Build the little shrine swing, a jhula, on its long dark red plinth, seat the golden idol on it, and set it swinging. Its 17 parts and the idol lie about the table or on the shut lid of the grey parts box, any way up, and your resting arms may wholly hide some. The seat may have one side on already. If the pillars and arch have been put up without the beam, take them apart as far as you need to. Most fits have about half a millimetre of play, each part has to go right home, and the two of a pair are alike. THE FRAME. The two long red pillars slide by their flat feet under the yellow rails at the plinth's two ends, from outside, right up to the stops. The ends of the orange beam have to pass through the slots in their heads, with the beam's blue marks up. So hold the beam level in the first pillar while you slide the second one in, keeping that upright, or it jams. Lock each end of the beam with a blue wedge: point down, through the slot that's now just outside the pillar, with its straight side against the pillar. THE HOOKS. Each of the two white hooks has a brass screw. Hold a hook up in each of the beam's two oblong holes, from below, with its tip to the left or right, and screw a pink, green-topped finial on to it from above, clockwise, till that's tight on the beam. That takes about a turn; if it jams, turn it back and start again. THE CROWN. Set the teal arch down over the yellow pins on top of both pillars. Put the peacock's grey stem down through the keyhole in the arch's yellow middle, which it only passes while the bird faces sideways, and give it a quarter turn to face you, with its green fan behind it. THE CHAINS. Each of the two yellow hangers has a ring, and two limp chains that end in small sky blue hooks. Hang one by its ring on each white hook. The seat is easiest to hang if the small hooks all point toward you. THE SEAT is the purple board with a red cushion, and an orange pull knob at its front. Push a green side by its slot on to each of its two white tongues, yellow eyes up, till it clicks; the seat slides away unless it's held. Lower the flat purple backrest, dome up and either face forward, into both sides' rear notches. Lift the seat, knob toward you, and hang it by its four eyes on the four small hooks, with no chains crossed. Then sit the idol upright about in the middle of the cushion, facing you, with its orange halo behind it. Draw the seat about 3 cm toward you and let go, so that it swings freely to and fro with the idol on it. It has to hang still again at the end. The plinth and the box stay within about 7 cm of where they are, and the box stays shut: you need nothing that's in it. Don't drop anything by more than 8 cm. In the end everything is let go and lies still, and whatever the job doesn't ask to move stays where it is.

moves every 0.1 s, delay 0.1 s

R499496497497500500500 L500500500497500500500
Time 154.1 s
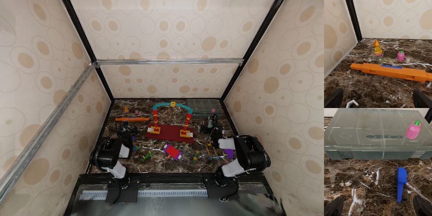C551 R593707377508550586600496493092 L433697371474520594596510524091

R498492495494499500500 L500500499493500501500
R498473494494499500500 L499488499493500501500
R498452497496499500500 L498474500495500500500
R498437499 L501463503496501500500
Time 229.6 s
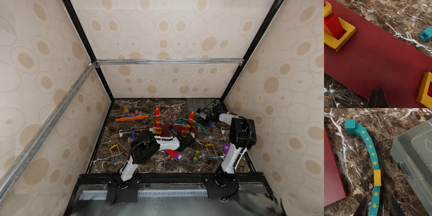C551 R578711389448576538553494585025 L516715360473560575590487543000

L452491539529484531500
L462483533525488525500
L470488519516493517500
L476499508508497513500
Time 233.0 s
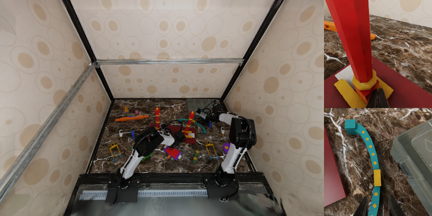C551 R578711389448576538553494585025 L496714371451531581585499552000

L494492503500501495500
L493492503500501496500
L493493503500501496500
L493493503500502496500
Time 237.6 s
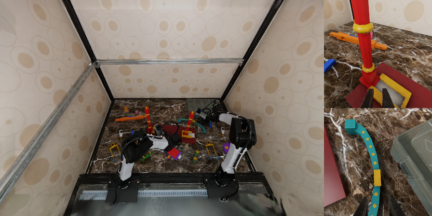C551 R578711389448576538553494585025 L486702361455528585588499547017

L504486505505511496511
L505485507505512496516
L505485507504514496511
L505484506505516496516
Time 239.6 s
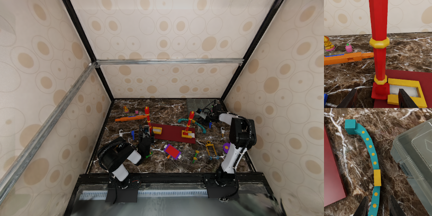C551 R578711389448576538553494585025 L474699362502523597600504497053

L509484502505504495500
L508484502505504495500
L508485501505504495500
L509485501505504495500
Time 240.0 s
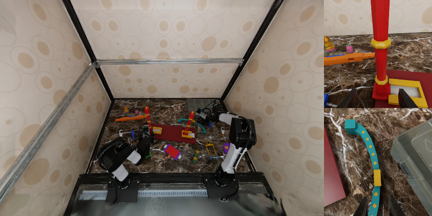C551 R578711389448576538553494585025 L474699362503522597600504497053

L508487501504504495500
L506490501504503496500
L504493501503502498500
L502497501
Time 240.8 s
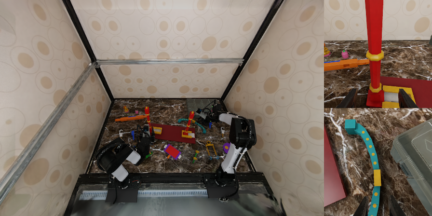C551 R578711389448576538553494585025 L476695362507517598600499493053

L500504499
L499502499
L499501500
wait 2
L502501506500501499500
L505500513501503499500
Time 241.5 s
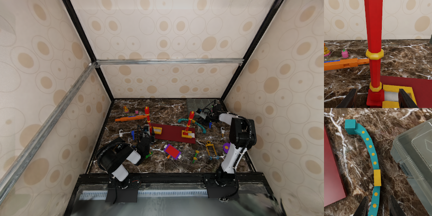C551 R578711389448576538553494585025 L476696363507518598600500493053

L504501523501503499500
L504497529502503498500
L505493524503503497500
L505493520503503497500
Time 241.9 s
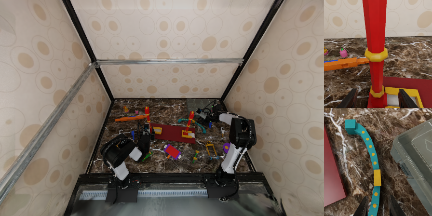C551 R578711389448576538553494585025 L475698369507520598600501493053

L505495517503502498500
L503496518502501498500
L503495517503500498500
L502493515503500498500
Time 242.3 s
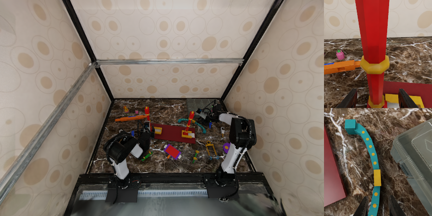C551 R578711389448576538553494585025 L476699373508520598600500492053

L502494514
L501493512
L501493510
L501493509
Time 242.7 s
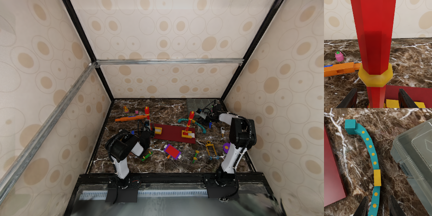C551 R578711389448576538553494585025 L476700375508520598600500492053

L502493507
L501493507
L501493504502500499460
L500492502502500499460
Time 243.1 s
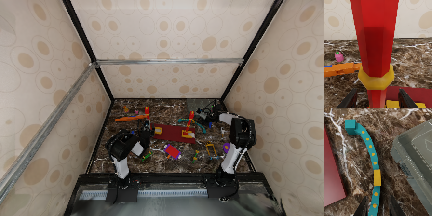C551 R578711389448576538553494585025 L476700375508520598600500492034

L499493502502500499473
L499493501502500499490
L499493501502500499490
L499493501502500499490
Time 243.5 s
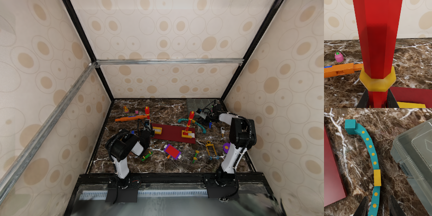C551 R578711389448576538553494585025 L476699375508520598600500492018

L499493501
L499493501
L499493501
L499494501
L500494501
L500494501
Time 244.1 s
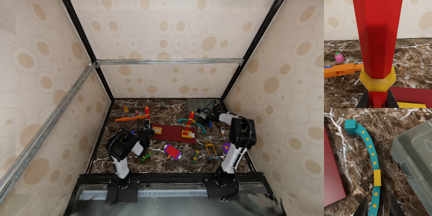C551 R578711389448576538553494585025 L476699376508520598600501492018

L501494501
L501495501
L501495501
L501495501
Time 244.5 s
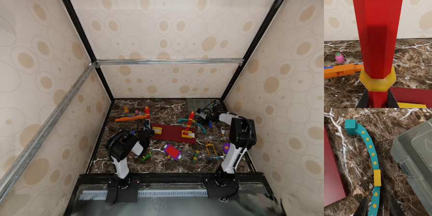C551 R578711389448576538553494585025 L475699376508520598600501492018

L501495501
L501495501
L501496501
L501496501
L501495501
L501496501
L501496501
L501496501
L501496501
L501496501
L501496501
L500496501
L500496501
L501496501
L501496501
L503496499501505499490
L505496497501509500490
L503497497501513502490
L502498496501514503490
L500500496500511503490
L500502496499507503490
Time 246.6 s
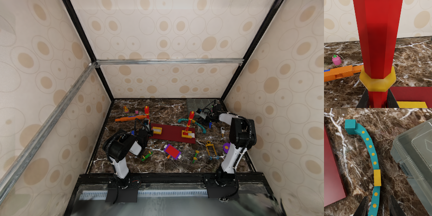C551 R578711389448576538553494585025 L475696376516516597599501483018

L497514494495504505490
L494527494491501507490
L491532496490494507490
L489533497489488506490
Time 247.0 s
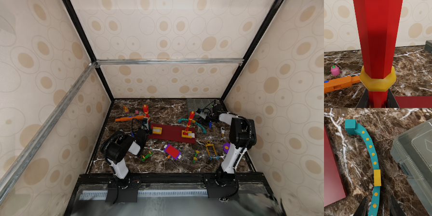C551 R578711389448576538553494585025 L475692377518512598598500482018

L490532497489485506490
L492533496489485505490
L496534497489488505490
L498537497488492506490
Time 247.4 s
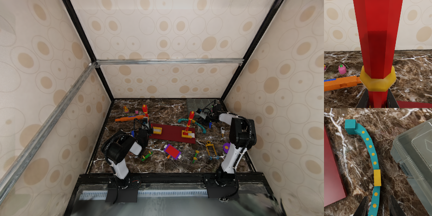C551 R578711389448576538553494585025 L474691377505510599600498495018

L497536497488495506490
L498532496489501506490
L500530495490507507490
L502527494491511507490
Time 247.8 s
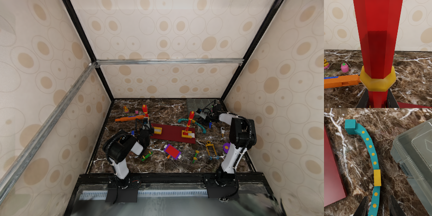C551 R578711389448576538553494585025 L475691377506510599600498495018

L501528493491514507490
L499529491490516508490
L497528492490514508490
L497527492491512508490
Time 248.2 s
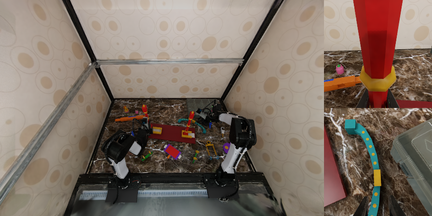C551 R578711389448576538553494585025 L473691378515510598599499485018

L497528492491510508490
L496528493491504507490
L495526495491499505490
L494523496492494504490
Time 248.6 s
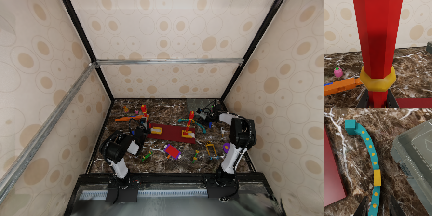C551 R578711389448576538553494585025 L472691378519510598598500481018

L495523496492494504490
L495523496491493504490
L498523496491493503490
L500526496490495504490
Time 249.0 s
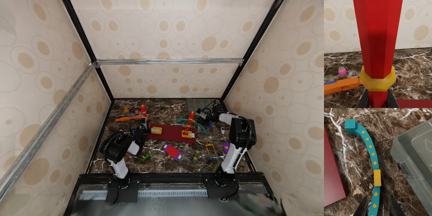C551 R578711389448576538553494585025 L471691377512510599599500488018

L501529497489497504490
L499530498489498505490
L499531498489499505490
L500532497489500505490
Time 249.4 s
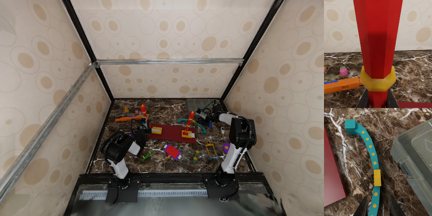C551 R578711389448576538553494585025 L471690377511509599599499489018

L500532497489501506490
L500533497488501506490
L500533497488501506490
L500532497489501506490
L500526497491501505490
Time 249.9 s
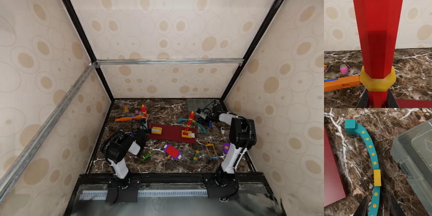C551 R578711389448576538553494585025 L471695377510515598599502489018

L500518497493501504490
L500508498496501502490
L500503498
hold
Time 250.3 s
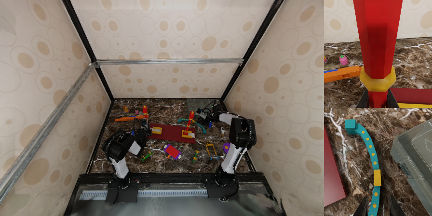C551 R578711389448576538553494585025 L471699377510521597599504489018

L500497500
L499496500
L500496500
L500496499
L500496499
L499497500
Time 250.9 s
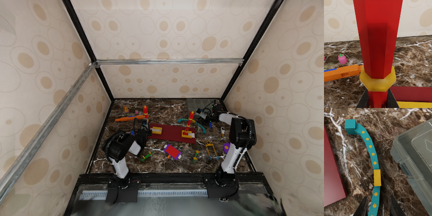C551 R578711389448576538553494585025 L471699377511520597599503488018

L499498500
hold
hold
L500497499499500501490
L499495499
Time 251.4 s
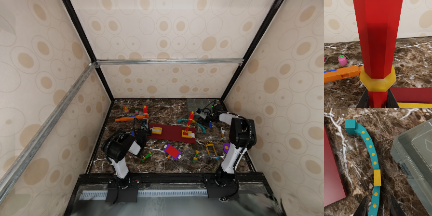C551 R578711389448576538553494585025 L471698377511520597599503488018

L503489504498499501490
L507486509497499501490
L520493527496499501490
L532499543495498501490
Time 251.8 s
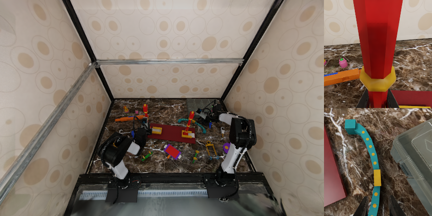C551 R578711389448576538553494585025 L473693379511519597599503488018

L542508554495498500490
L546518555494498500490
L539523546494498501490
L532522538495498500490
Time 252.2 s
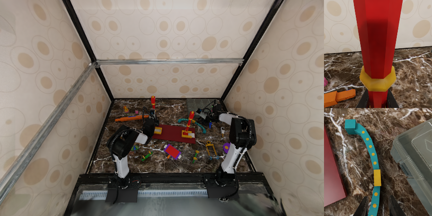C551 R578711389448576538553494585025 L490693398513520597599502486018

L518516524498498499490
L509512515501498498490
L502511506501497499490
L501507505501497498490
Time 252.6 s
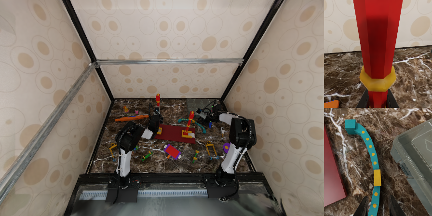C551 R578711389448576538553494585025 L494696401513522597599502486018

L501503504502497498490
L501502504502498498490
L501502504
L501503504
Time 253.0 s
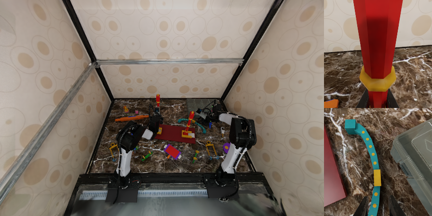C551 R578711389448576538553494585025 L493696402513521597599501486018

L501504504
L501504504
L501503503
L501499503
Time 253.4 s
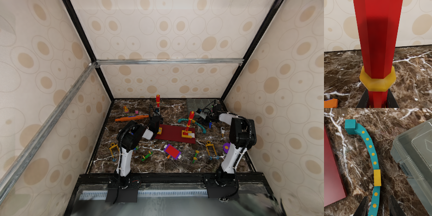C551 R578711389448576538553494585025 L493699402512522597599502487018

L502495502
L501495502
L501498501
hold
